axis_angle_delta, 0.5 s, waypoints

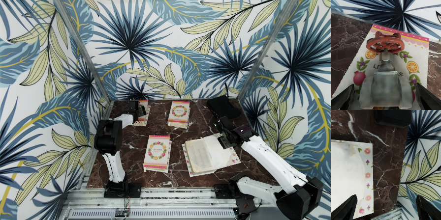R 227 -312 194, 43 -47 -77, 17 -79 58, 90. L 515 289 84, 74 11 -66, 25 -96 12, 92. Camera -140 45 879, 64 3 -77, 1 -100 -3

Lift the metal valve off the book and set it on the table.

right position: 0.0 0.0 0.0; gripper: 9.0
left position: 0.1 -0.1 0.1; rotation: 0.00 0.02 -1.00 0.4; gripper: 5.2
